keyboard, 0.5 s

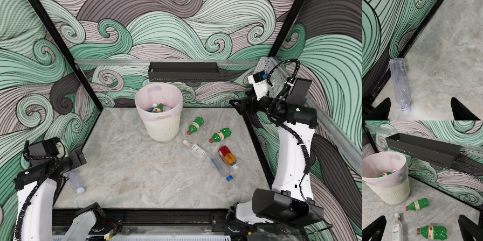R 246 383 450, -53 35 77, 82 0 57, 94. L -494 605 271, -36 78 51, 85 4 53, 83. Camera 801, 0 76 65, 100 0 0

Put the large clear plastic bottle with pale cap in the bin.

L> a18 f32 s32 k2 q6 j2
